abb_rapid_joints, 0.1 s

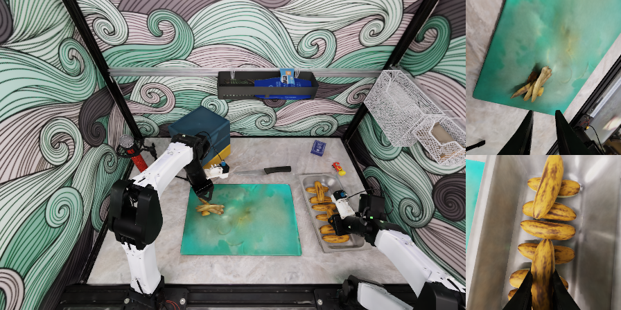R joints -15 65 28 -25 -13 -23, 253 -329 48, 50 12 -86, 20 -98 -1, 24. L joints -17 112 97 -82 16 42, 315 158 129, -18 -22 -96, -83 -49 27, 32. Camera -58 58 799, 65 0 -76, 0 -100 0
T_ROB_R: MoveAbsJ [-14.9,65.4,27.6,-24.8,-13.5,-22.5], vmax, fine, tool0;
T_ROB_R: g_MoveTo 24.5;
T_ROB_L: MoveAbsJ [-17.3,112.0,97.5,-82.1,15.6,42.0], vmax, fine, tool0;
T_ROB_L: g_MoveTo 31.6;

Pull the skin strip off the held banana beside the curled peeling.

T_ROB_R: MoveAbsJ [-14.0,60.8,34.2,-34.6,-13.1,-23.1], vmax, fine, tool0;
T_ROB_R: g_MoveTo 23.8;
T_ROB_L: MoveAbsJ [-17.8,113.1,99.2,-84.2,19.2,34.8], vmax, fine, tool0;
T_ROB_L: g_MoveTo 32.4;
